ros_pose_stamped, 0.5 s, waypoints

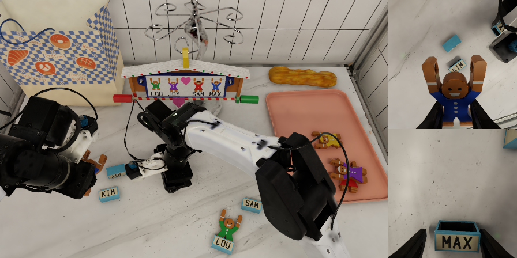R 311 64 22, -10 24 -96, 95 31 -2, 68. L 249 230 159, 28 -10 -95, -35 -94 0, 33. Camera 4 5 714, 56 -1 -83, -1 -100 1
right_pose: {position: {x: 0.3111, y: 0.0643, z: 0.0222}, orientation: {x: -0.583, y: -0.801, z: -0.071, w: 0.112}}
right_gripper: {position: 0.0675}
left_pose: {position: {x: 0.2490, y: 0.2297, z: 0.1591}, orientation: {x: 0.973, y: -0.174, z: 0.150, w: 0.024}}
left_gripper: {position: 0.0329}

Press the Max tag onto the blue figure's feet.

right_pose: {position: {x: 0.3145, y: 0.0672, z: 0.0194}, orientation: {x: -0.590, y: -0.796, z: -0.077, w: 0.110}}
right_gripper: {position: 0.0688}
left_pose: {position: {x: 0.2496, y: 0.2295, z: 0.1599}, orientation: {x: 0.973, y: -0.174, z: 0.148, w: 0.022}}
left_gripper: {position: 0.0000}
